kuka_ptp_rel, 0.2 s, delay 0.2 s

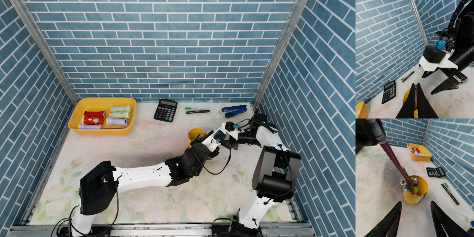R joints -17 102 72 -53 -68 -96, 367 -254 170, 32 87 -37, 94 -26 22, 56. L joints -68 118 90 23 -39 21, 319 -208 258, 87 -49 -9, -48 -78 -41, 6. Camera -124 -62 888, 64 -1 -77, -1 -100 0

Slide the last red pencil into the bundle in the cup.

R: GRIP(56.7)
L: PTP_REL {A1 -0.14, A2 -0.21, A3 0.05, A4 -0.32, A5 -0.03, A6 -0.09}
L: GRIP(0.0)
